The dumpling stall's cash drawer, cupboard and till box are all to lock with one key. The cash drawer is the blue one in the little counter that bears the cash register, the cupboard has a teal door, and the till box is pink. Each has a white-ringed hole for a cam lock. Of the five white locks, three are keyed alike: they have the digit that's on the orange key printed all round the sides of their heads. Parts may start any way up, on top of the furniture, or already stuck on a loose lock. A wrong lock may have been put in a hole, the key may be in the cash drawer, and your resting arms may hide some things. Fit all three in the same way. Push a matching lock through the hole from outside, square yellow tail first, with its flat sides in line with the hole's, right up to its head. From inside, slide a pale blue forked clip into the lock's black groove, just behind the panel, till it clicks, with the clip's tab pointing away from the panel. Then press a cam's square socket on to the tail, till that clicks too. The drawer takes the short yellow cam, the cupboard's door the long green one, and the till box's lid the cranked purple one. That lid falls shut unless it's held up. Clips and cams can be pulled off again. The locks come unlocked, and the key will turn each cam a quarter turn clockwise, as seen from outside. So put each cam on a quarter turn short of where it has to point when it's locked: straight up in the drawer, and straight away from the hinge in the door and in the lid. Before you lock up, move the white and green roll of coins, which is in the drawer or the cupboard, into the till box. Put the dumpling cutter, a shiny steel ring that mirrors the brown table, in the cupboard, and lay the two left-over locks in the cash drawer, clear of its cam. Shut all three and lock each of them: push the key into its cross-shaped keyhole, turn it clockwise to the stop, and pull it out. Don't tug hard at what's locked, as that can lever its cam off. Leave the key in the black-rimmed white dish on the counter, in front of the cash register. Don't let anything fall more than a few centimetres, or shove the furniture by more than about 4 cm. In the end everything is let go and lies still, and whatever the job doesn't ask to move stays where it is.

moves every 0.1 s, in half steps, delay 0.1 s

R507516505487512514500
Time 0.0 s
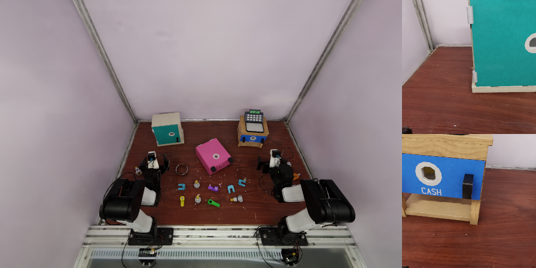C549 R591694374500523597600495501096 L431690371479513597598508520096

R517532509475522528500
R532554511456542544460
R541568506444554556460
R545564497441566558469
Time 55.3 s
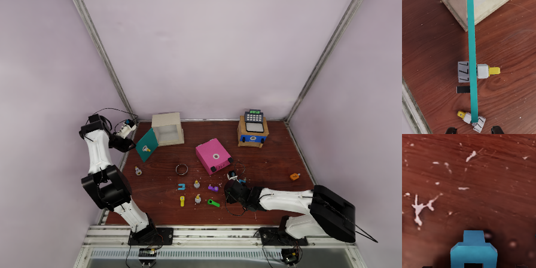C549 R537714333483582555596501528060 L407666374525586544588500452027

R498506501
R500506500
R500504500
hold
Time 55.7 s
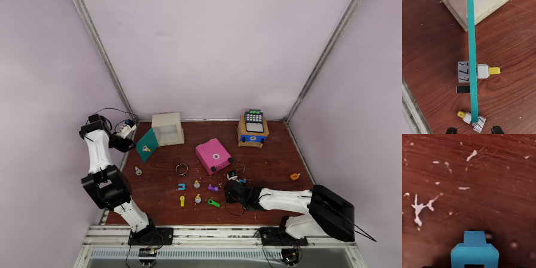C549 R537714333483582555596501528060 L407666374525586544588500452027

hold
R498500501499502498460
R498500501499502498460
R498498501500502500460
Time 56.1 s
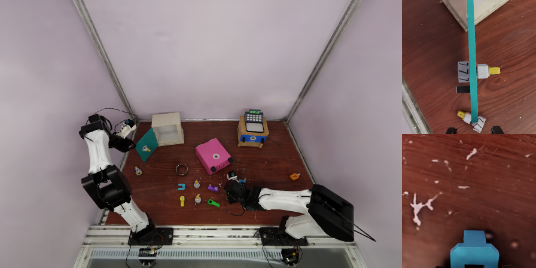C549 R537715333484582555596500528032 L407666374525586544588500452027

R498498501500500500469
R500498500500500500469
R500498500500500500469
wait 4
R493466504502500503490 L538502485494512497500
R485434506501498506490 L573504471489522493500
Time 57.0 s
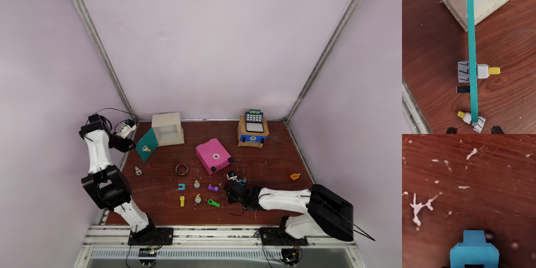C549 R537715333484583554596500528032 L407666374525586544588499452027

R480424502501488513490 L603488463493532492500
R480430493498480517490 L623472456500540493500
R469428495501458530490 L635452449508546491500
R449414500506440543490 L643440447514548487500
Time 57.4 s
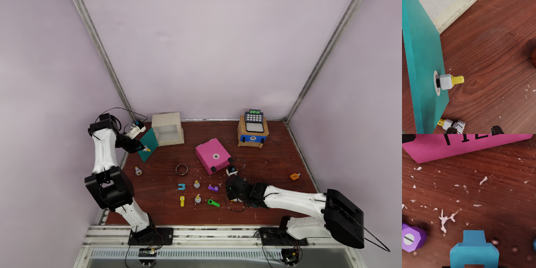C549 R534703334473580554594509534032 L423665371534587536578496437027

R438388508522430554490 L648442444514552485500
R430372506536424558490 L649450441515552482500
R434368499548422555490 L646450445519554482500
R443368494557422550490 L644448449524556481500
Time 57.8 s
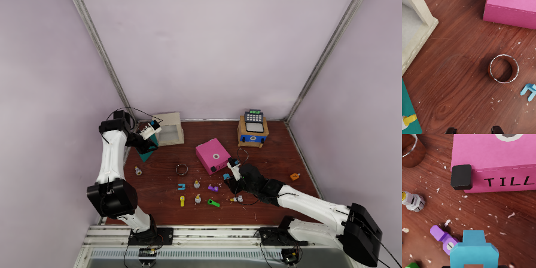C549 R528686338440563550577525559032 L446656365548582532558498419027

R453368486567424544490 L643444447526558478524
R461364481574428540490 L641446441525560476524
R471366473581432536490 L639448433525560472513
R480368470586438533490 L639446428526562469500
